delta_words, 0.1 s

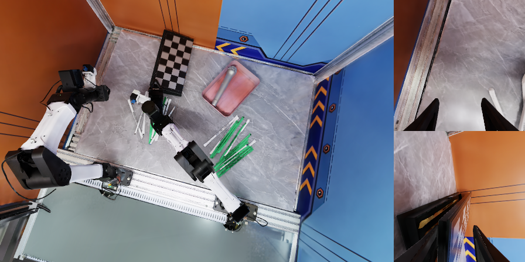R -203 824 368, -11 17 98, 21 -96 19, 49. L -442 786 321, 0 87 50, 100 0 0, 59. Camera 900, 0 99 17, 100 0 0

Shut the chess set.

R right 11 down 16 away 3 tipnear 2 cw 1 tipright 2 open 1 L open 1
